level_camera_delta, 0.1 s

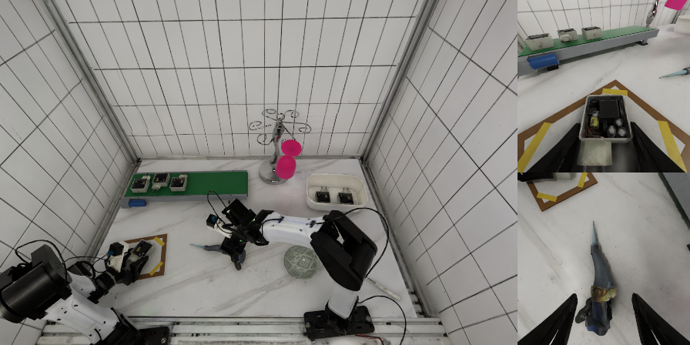R -121 782 388, -51 84 19, 35 0 94, 73. L -454 838 364, 40 37 84, 90 1 -44, 66. Camera 860, -2 74 67, 100 2 0

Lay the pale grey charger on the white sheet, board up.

R492500502501498504499 L510499496501503497521
